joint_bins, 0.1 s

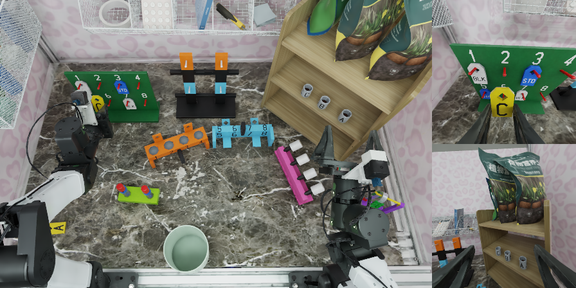R joints 13 42 15 49 18 0, 295 -289 326, 94 -9 34, -6 -99 -11, 94. L joints 4 94 40 35 2 0, 461 327 152, 95 3 -32, 3 -100 1, 31. Camera 21 -1 896, 40 -1 -91, 0 -100 1

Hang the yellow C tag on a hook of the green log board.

128 128 128 128 128 128 255 128 130 128 123 128 127 70
